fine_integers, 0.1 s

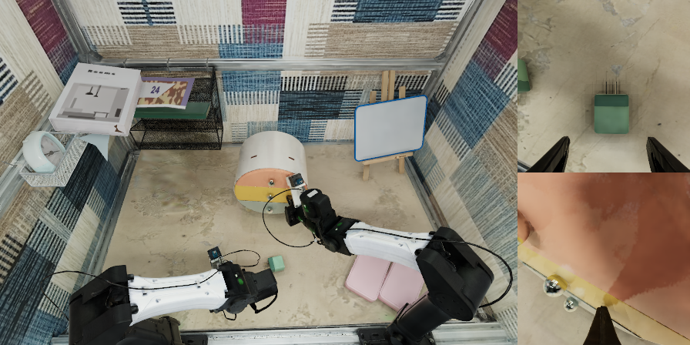R 380 -39 141, 81 35 -46, 40 -92 1, 0. L 143 158 58, 42 21 -88, 41 -91 -1, 72. Camera -117 74 885, 63 -2 -77, -3 -100 0
38033,-3941,14131,-24686,-5221,-14971,0,14311,15813,5771,-28743,-6194,-7164,7216

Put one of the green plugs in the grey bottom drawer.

38031,-3940,14131,-24686,-5222,-14971,0,15463,15300,4083,-29041,-6145,-7272,7292
